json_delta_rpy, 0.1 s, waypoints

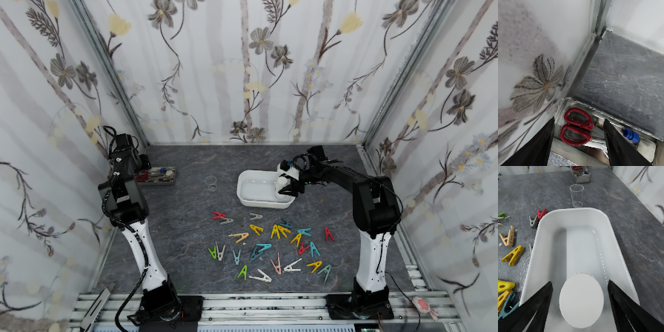R 435 -90 84, 13 77 -62, 98 -17 -1, 75. L 546 549 62, 47 24 -85, 44 -90 -1, 65. Camera -127 56 891, 64 -1 -77, -1 -100 0

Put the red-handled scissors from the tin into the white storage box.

{"right": {"position": {"x": 1.2, "y": -1.0, "z": 8.0}, "rotation": {"roll": 0.1, "pitch": -0.8, "yaw": -0.1}, "grip": 0.81}, "left": {"position": {"x": -1.8, "y": -0.9, "z": -32.9}, "rotation": {"roll": -1.0, "pitch": 1.6, "yaw": -0.5}, "grip": 0.68}}
